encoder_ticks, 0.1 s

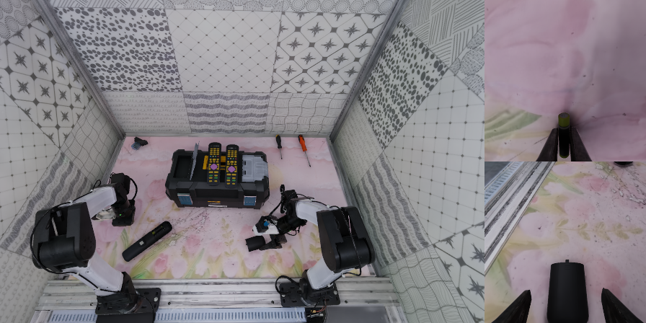R joints 8 93 40 -44 -51 -101, 183 -145 49, -21 76 -62, 96 26 -1, 69. L joints 9 99 55 -43 -12 -86, 280 384 17, -1 20 -98, 99 11 2, 9. Camera -86 -51 896, 60 -4 -80, -3 -100 2
2138,3110,2501,1542,1470,896,69,2147,3173,2674,1558,1910,1067,9

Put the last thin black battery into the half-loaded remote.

2138,3104,2499,1538,1456,891,70,2146,3173,2674,1551,1910,1067,0
